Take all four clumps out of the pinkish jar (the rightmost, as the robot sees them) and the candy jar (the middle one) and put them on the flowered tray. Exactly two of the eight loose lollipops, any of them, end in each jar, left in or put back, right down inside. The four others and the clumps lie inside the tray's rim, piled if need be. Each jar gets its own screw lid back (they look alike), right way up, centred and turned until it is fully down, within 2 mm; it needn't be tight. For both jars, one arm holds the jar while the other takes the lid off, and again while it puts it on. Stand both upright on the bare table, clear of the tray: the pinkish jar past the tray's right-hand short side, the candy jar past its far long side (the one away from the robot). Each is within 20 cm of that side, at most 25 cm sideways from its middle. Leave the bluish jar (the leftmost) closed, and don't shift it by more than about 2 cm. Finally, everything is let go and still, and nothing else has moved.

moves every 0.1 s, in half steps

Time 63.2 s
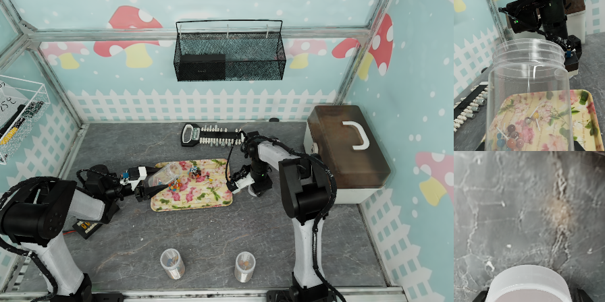C551 R529713378500600500463500593055 L451680370594505534532526409053

R472402494500500514490
R445380485498500530490
R424376475496500541490
R405384464493500548490
R395392459490500551490
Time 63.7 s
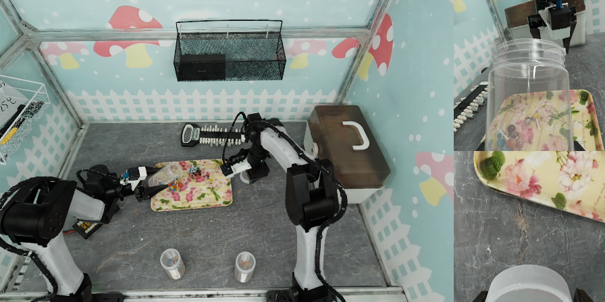C551 R518692378481598503463490592055 L451680370594505534532526409053

R387396459489502550490
R383396464489502550490
R377398465491502549490
R374402467492502546490
R371408467491504541490
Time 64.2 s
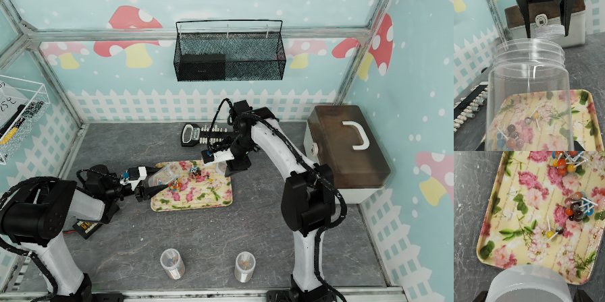C551 R493672373452588500465481592055 L451680370594505534532526409053

R369410471493504540490
R382426476492506536490
R398444483489506531490
R415460491490506525490
R432472499491506520490
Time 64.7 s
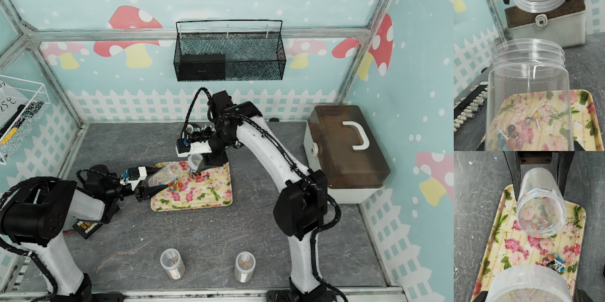C551 R477659369439579500469477592055 L451680370594505534532526409053

R440500503493504514490
R446516504493504512490
R449524507495502510490
R456526505497502509490
R463528505495502508490
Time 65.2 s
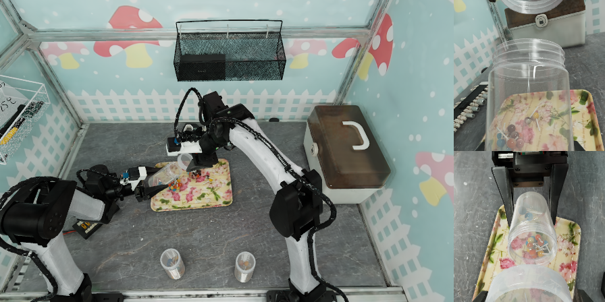C551 R470659368435576499471476593055 L451680370594505534532526409053

R468530506494502506490
R471528507496502505490
R473532506
R474536505
R477534505
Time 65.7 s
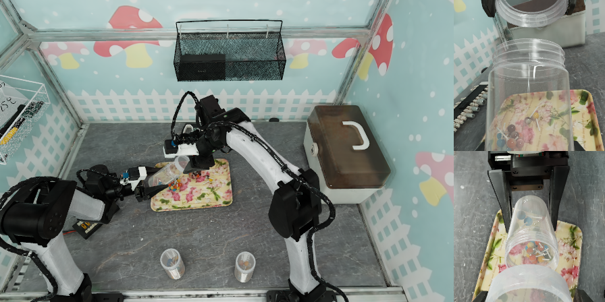C551 R467661368434575499472476593055 L451680370594505534532526409053

R480528506
R482524505
R483522504
R483522504
R487520501
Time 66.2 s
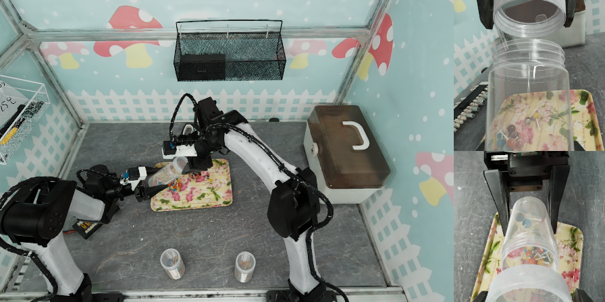C551 R466664369434575499473477593055 L451680370594505534532526409053

R492512503
R496502500
R498496501
hold
hold
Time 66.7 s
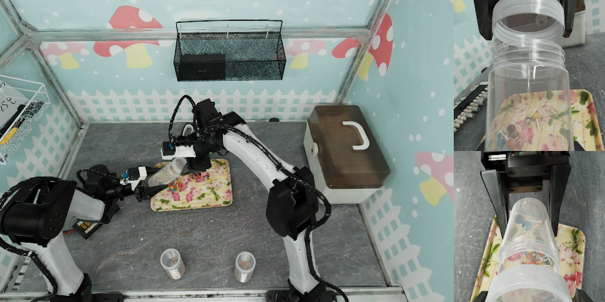C551 R465665369433574499473478594055 L451680370594505534532526409053

hold
R497502499
R493504500
R486510500
R479516501
R482516502
R486518504
R489516505
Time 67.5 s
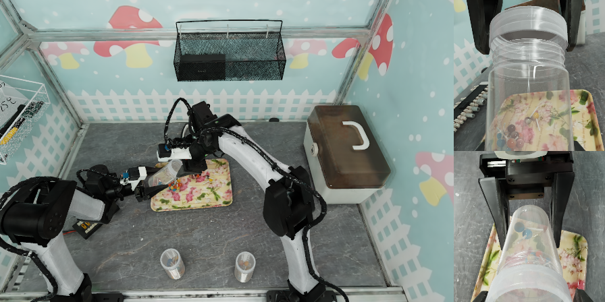C551 R461667368433574498472478593055 L451680370594505534532526409053

R489518505
R491520504
R489522505
R485524503
R482522502
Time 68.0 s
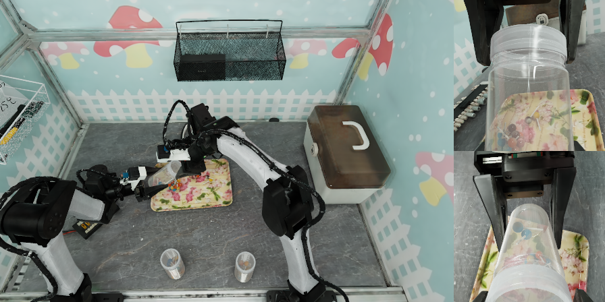C551 R460669369433574498473478594055 L450680370594505534532526409053

R486514500
R494508502
R496504500
R496504500
R496504500
R496504500
R496504500
R496504500
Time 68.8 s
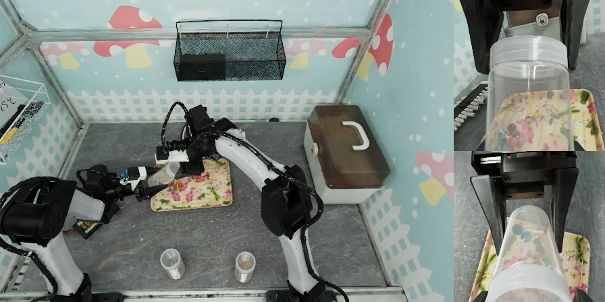C551 R459670369433574498473478594055 L450680370594505535532526409053

R496504500
R497504499
R497504499
R497504499 L503498498
R497504499 L503498498
R497502499 L503498498
L503498498
L503498498
L502496496
L502496496
L503496498
L502496499
R499502498474528500490 L502496499
